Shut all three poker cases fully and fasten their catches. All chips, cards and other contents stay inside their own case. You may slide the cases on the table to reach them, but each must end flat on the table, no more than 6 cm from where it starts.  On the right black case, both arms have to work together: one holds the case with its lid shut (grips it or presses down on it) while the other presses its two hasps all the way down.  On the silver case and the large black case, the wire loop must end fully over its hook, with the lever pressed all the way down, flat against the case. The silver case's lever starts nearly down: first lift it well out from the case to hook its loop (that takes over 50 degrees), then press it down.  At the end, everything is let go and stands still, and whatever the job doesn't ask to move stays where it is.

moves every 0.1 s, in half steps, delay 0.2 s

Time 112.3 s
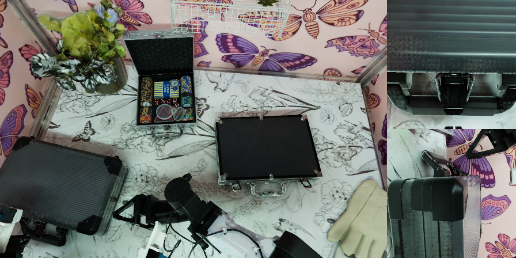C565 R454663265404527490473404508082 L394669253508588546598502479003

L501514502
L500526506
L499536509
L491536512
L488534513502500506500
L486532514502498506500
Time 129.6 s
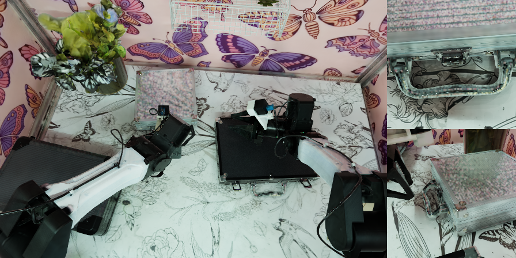C565 R526662334404519523524501597036 L478679324494584554600506502043

L491496499493496498500
L492496501
L490494502
L490496502
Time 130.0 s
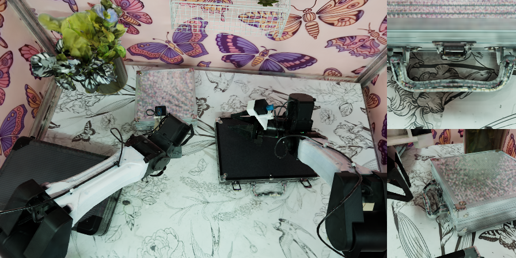C565 R526662334404519523524501597036 L478680323496586551600501506043

L491500499
L496500499
hold
hold
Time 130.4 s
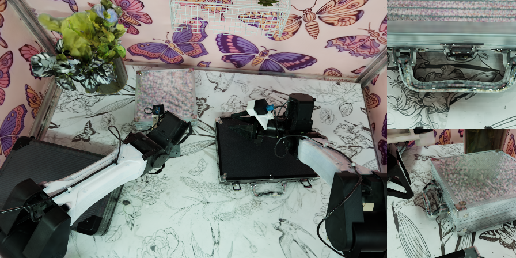C565 R526662334404519523524501597035 L477679323495587549600502507043

hold
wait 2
L502506516
L501512532
L501516542502500499495
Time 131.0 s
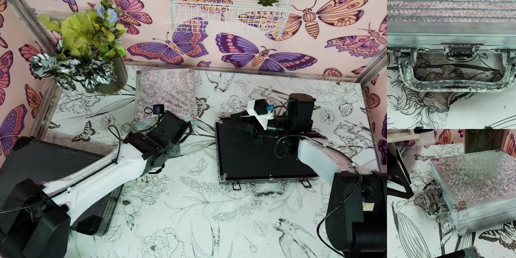C565 R526662334404519523524501597035 L477679324495587549600502507043

L501518544502502499495
L504516539
L509514537
L510516526
